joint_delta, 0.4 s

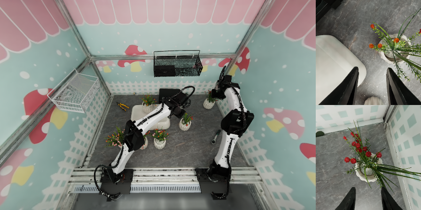R joints -14 132 133 -59 2 -3, 549 -448 175, 50 -16 -85, -23 -97 4, 39. L joints -50 131 132 -59 -2 -2, 374 -116 175, 38 -35 -86, -71 -70 -3, 39. Camera -56 44 796, 63 0 -77, -1 -100 0

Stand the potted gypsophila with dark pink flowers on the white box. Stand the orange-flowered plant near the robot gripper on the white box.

R461646669465500515501 L483634648483519528501
